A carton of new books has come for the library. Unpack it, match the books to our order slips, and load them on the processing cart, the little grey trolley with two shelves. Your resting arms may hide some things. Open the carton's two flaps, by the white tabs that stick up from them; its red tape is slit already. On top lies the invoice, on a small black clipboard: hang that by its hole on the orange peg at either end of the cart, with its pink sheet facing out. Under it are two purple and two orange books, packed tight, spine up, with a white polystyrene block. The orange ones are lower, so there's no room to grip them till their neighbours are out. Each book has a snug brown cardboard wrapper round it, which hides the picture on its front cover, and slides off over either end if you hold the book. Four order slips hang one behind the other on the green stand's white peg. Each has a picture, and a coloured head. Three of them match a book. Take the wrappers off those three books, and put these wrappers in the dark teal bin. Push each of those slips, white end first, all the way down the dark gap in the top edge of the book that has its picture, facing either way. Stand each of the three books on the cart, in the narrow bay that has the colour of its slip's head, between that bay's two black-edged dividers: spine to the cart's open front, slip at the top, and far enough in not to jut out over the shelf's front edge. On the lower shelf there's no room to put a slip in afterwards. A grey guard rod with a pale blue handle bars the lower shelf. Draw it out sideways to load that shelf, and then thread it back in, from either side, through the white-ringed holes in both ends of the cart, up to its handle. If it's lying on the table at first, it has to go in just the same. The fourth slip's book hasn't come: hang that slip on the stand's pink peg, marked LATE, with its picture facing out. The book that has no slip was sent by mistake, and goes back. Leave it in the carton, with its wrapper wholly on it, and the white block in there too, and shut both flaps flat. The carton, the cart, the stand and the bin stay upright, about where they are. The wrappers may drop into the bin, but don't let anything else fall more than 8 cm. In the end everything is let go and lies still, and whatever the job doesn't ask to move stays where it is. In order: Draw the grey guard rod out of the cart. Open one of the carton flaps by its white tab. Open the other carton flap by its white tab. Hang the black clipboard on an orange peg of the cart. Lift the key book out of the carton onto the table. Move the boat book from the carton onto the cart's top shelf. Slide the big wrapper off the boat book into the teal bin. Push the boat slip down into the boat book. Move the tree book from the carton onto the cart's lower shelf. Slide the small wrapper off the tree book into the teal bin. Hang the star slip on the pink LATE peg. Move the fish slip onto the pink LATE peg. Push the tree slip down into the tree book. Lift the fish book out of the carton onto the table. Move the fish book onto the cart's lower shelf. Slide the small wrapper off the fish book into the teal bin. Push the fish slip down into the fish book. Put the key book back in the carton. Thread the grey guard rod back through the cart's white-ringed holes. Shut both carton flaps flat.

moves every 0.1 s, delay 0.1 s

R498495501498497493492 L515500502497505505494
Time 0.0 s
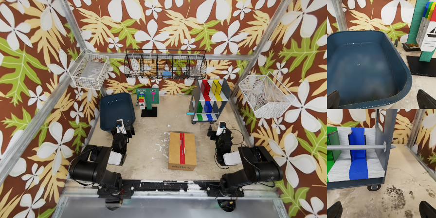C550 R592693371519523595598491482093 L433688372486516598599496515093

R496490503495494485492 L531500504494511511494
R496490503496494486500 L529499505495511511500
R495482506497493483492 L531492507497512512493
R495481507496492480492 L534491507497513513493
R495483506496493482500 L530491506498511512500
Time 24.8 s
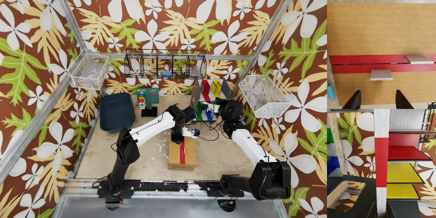C550 R582647394498521598499402521008 L522678337514599497494498400041

L506483499503500495500
L504483501502500494500
L504483501502500494500
L504483501502500494500
L504483501502500494500
L504483501502500494500
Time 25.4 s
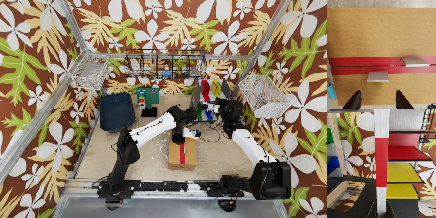C550 R582647394498521598499402521008 L523677337514599498494499400041

L503484500502500495500
L502487499501500496500
L501491498500500497500
L500496499
hold
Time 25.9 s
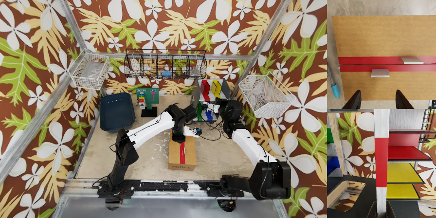C550 R582647394498521598499402521008 L524673337518598501494502400041

L500502499
L501502499
hold
hold
L500502501
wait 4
L503507501
L505512502500500499500
L506517502
L506523502
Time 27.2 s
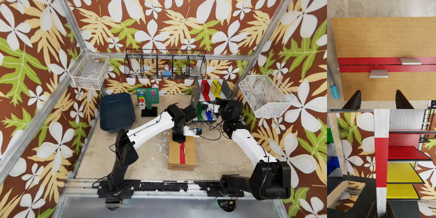C550 R582647394498521598499402521008 L524674336519598500494501400041

L505522501
L506518502
L505515502
L505509502
L503509500
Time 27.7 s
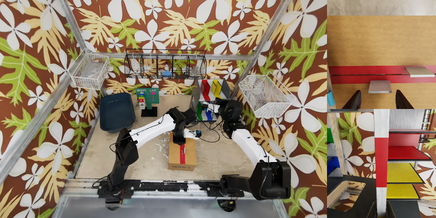C550 R582647394498521598499402521008 L525680337518598499495500400041

L503510499
L501513498
L502512498500500500500
L502508499
L503504499
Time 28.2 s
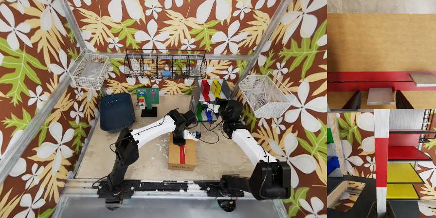C550 R582647394498521598499402521008 L525684337518598499495500400041

L502504498
L501504498
L500504497
L500504498
L500503498
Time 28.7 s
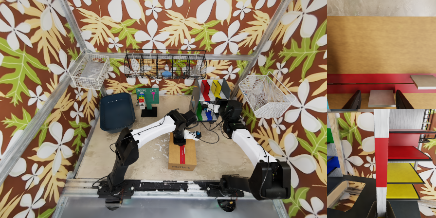C550 R582647394498521598499402521008 L526684337519598499495500400041

hold
hold
hold
hold
hold
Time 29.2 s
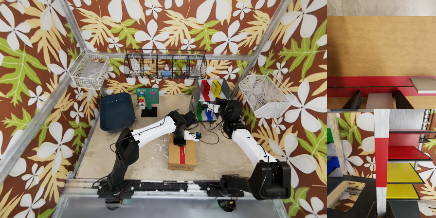C550 R582647394498521598499402521008 L526685337519598499495500400041

hold
hold
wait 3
R500500500500500500533 L500500500500500501495
R500500500500500500533 L500500500500500501495
R500503499499500500524 L500500500500500501495
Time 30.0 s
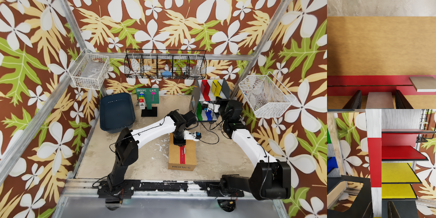C550 R582645394498518598500402518027 L526685337519598500495501400039

R500515498495500499500 L499500500500500501495
R500515498495500499500 L499500501500500501495
R500515498495500499500 L500500501500500500495
R500515498495500499500 L500500501500500500495
R500515498495500499500 L500500501500500500495
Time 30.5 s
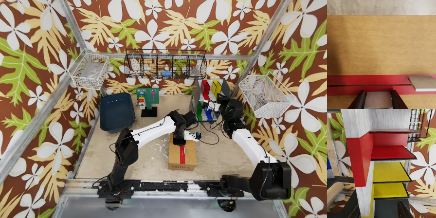C550 R582643394498516599501401516039 L526685336518598499495500400032

R500515498495500499500 L500500501500500500495
R500515498495500499500 L501500501500500500495
R500515499495500499500 L501500501500500500495
R500514499495500499500 L501500501500500500495
R500514500495500499500 L501500501500500500509
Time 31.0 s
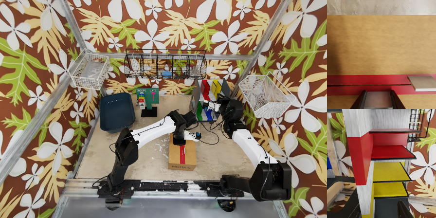C550 R582643394498516599501401516040 L525685336518598499495500400028

R500514500495500499500
R501516491495500499500
R501516483495500499500 L501501501
R501514470495500500500 L501502501
R500510462496499500500 L501503501
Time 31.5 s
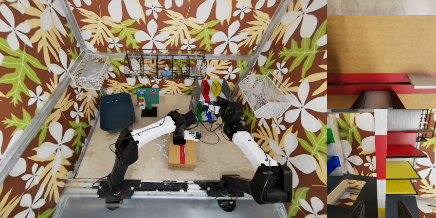C550 R582647390498520598500402520040 L525684336518598499495500400028

R491514463490496504500 L498490501500501492500
R482521467483493508500 L495478501499501485500
R475526472477491511500 L488469499499502479500
R469528471474489512500 L480462500499502476500
R468521470475490513500 L471464500500502476500
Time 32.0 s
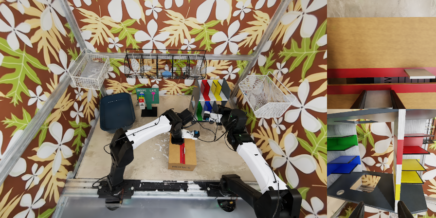C550 R579651376492532595504405532040 L524680336530595498494500400028

R468517467475491513500 L466472501500502476500
R468518466474492512500 L465484501500503476500
R468519465473492511500 L465492502501504477500
R468520464472493510500 L466501502502504478500
R469520463471494509500 L466508503503504478500
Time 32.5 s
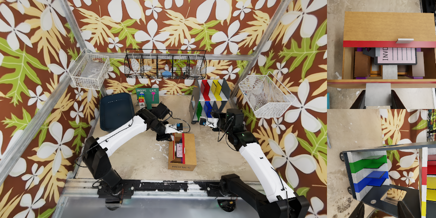C550 R567656365477554581510418557040 L509671337556582496495498400028

R469520463471495507500 L469517504503503479500
R469521464470496506500 L471524504503503479500
R469523463469498504500 L477531503503503480500
R470523462469499503500 L480537502503502481500
R481518471476501501500 L490527502504502487500
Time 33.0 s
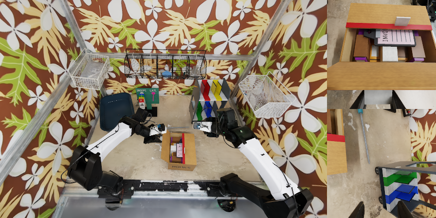C550 R555661353467573560509440579040 L496679338576565494496496400028

R484517470476502499500 L497514501505502492500
R482517467474503498500 L502503501504503495500
R484513473479502498500 L503502501504502496500
R483514471478503496500 L502502501503502496500
R482515469477503495500 L502502501503502496500
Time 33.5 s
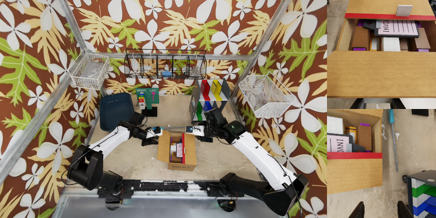C550 R546666343466585540507460591040 L493684338579561495496497400028

R476514466476502493500 L502501500503502497500
R478515468477503492500 L502501500502501498500
R484513472480504492500
R493509481485504494500
R495507483488504494500
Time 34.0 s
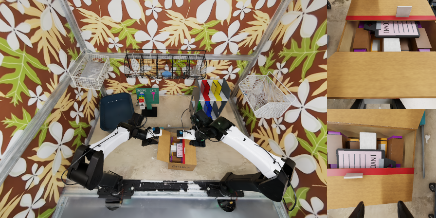C550 R536671333472594518505483598040 L494684339581558496494501400028

R494506485489503494500
R491505484489502494500
R493506487490502494500
R495506487491502495500
R496505488492501495500
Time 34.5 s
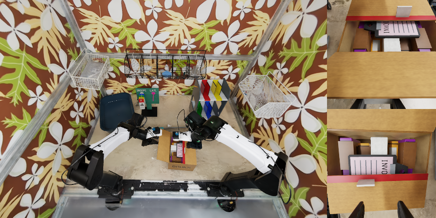C550 R533672329476597511507490599040 L494684339582558496494501400028

R495504488492501495500
R494504489492501495500
R496504490492501496500
R499503492493501496500
R500502493494501497500
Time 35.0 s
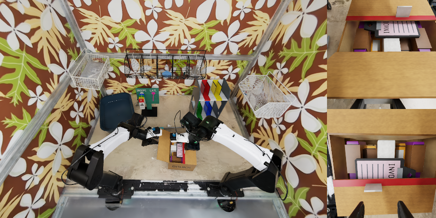C550 R531673327479598507507494600040 L494684339582558496494501400028

R500502493495500497500
R500502493495500497500
R500502493495500498500
R500502495496500498500
R500501496497500499500
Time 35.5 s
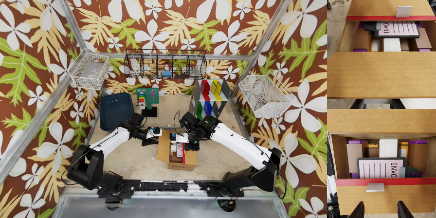C550 R531673326481598505508496600040 L494684339582558496494501400028

R499500497
hold
hold
hold
hold
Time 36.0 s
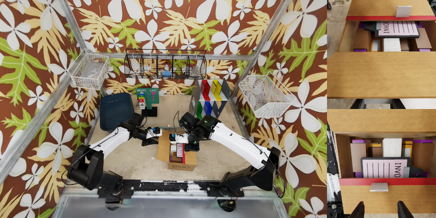C550 R531674325482598502508499600040 L494684339582558496494501400028

hold
R499506501 L500500499499500500523
R499512501 L500500499499500500523
R499517500 L499500499500500500513
R499522499
R498521500 L494501499
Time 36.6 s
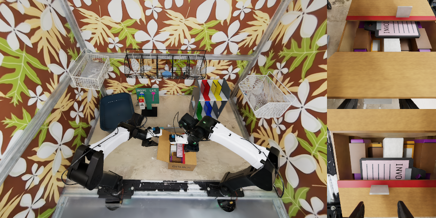C550 R531676325482598502508499600040 L494684339582558496495500400049

R496519501 L489501498500501500500
R496518501 L483501497
R496518501 L479501496499502500500
R498513501 L472499497
R498507502 L466498498501503498500
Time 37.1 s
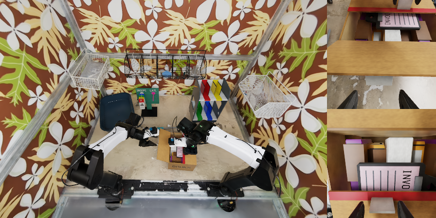C550 R530684324483599501507500600040 L488686339581559497496499400049

R498503502 L467493512503497496500
R499503501 L472490523504492493500
R500503500 L480488526504491492500
R501503500 L481486531505489491500
R501502500 L480484536506487491500
